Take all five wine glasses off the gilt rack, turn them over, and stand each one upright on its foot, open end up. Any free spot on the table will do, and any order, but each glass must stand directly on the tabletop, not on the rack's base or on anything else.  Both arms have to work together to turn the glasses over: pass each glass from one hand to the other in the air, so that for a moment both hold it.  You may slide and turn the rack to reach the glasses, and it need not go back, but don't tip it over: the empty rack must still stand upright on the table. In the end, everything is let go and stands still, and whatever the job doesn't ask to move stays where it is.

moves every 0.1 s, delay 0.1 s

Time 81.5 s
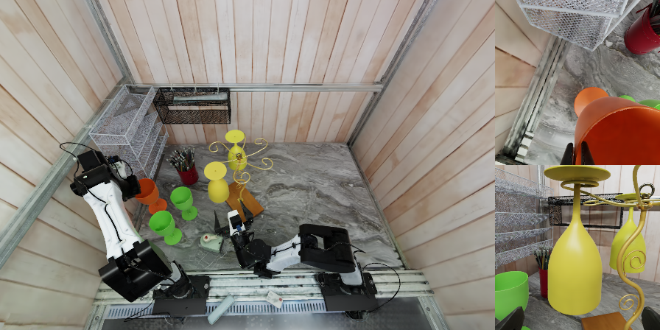C551 R483667336462482591592499539091 L397661346485589543592497539005

L489545506492496500500
L491535506494497500500
L492531505496497501500
L492526505499497501500
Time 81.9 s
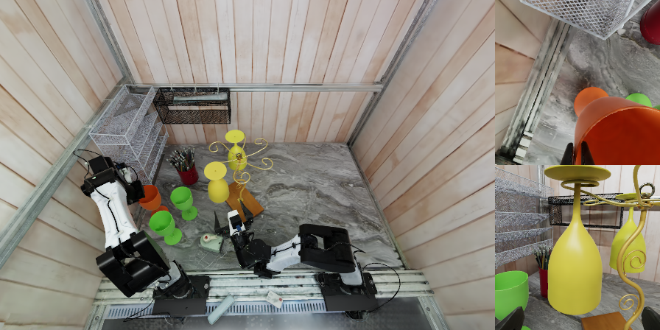C551 R483667336461483591592499539091 L396673347486592536592499540005

L493527504499497501500
L494525503499497501500
L494521503500497501500
L495519503
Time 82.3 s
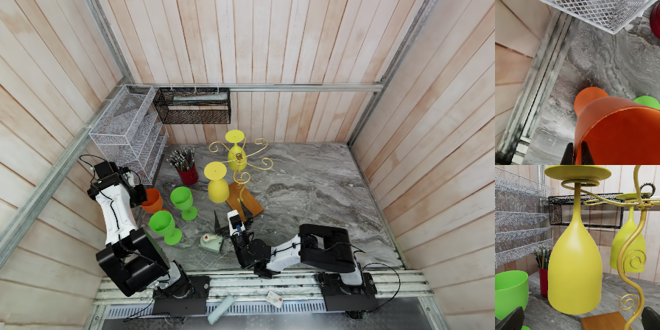C551 R483667336461483591592499539091 L395680347485593535592499540005

L495513502
L496511502
L496511502
L497514500
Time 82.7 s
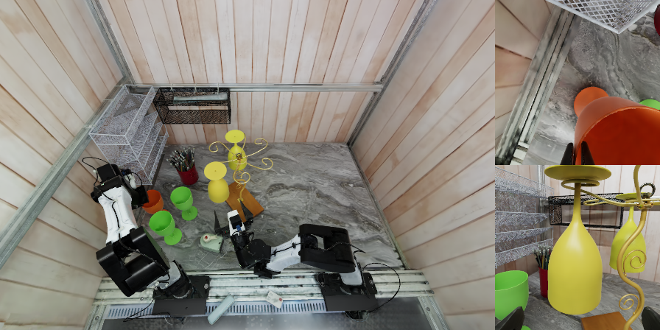C551 R483667336461483591592499539091 L395682348485592536592499540005

L497512500
L497512500
L497512500
L498512499498497500500
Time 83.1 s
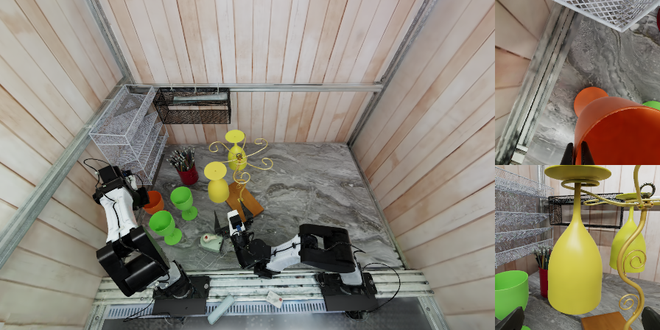C551 R483667336461483591592499539091 L395685348485592536592500540005

L498511499498497500500
L498511499498497500500
L499511499
L499511499
L499511499
L499510499
L499510499
L499510499
L499510498
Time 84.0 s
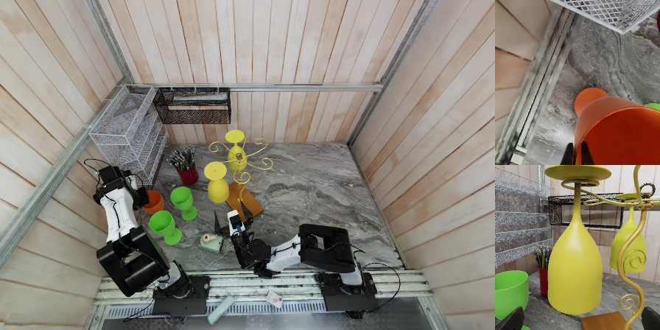C551 R483668336461483591592499539091 L394685348484592537591499541005

L499510498
L500510498
L499510498
L499510498
L500510498
L500510498497499499533
L500510498497499499533
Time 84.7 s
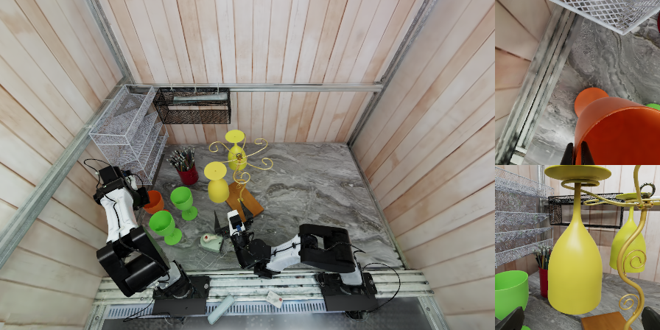C551 R483668336461483591592499539091 L394685349484592537591499541011

L499509498498499499519
L499505498
L499501499
hold
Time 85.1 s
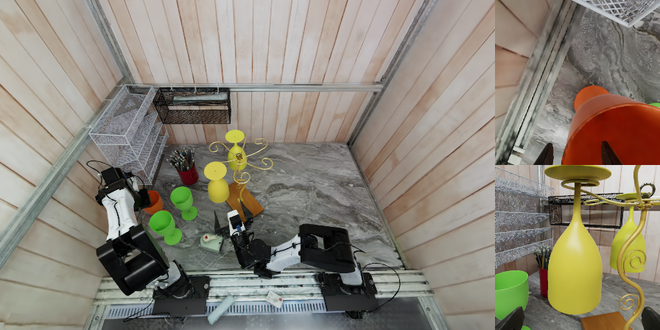C551 R483668336461483591592499539091 L395688348485592535591500541036

L500488498
L501477496
L501465494
L502457493
L504469492
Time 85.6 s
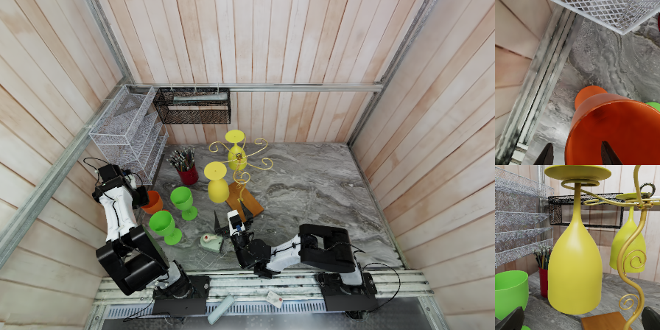C551 R483668336461483591592499539091 L394682349484592536591500542036

L505482491
L506493490
L504493493
L502492495
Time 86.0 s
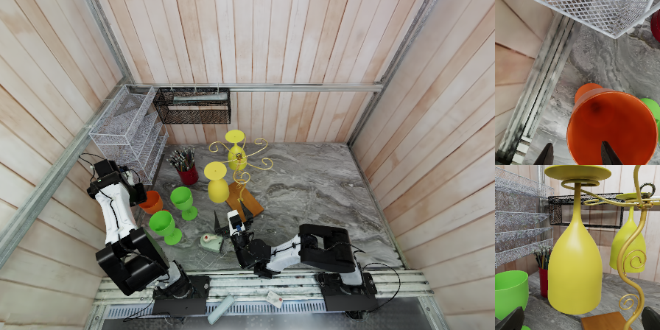C551 R483668336461483591592499539091 L395678348485593535591500542036

L502491496
L501491497
L500492498
L499495499
